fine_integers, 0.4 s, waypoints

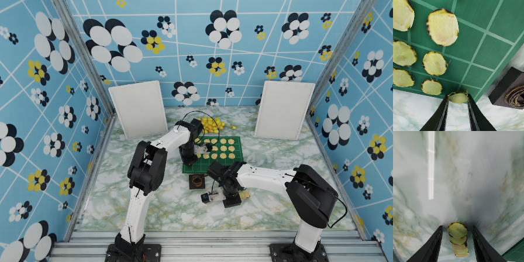R 201 -63 13, 1 -1 -100, 98 21 0, 51. L 381 108 25, -1 0 -100, -95 -32 1, 32. Camera -114 62 882, 62 1 -78, 0 -100 -1
20146,-6346,1312,19737,24322,-34,5077,38137,10799,2497,25425,-18340,-205,3221

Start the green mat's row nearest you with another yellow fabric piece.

20285,-6366,1509,19772,24365,-8,2396,38301,10747,2916,25372,-18303,-206,4721
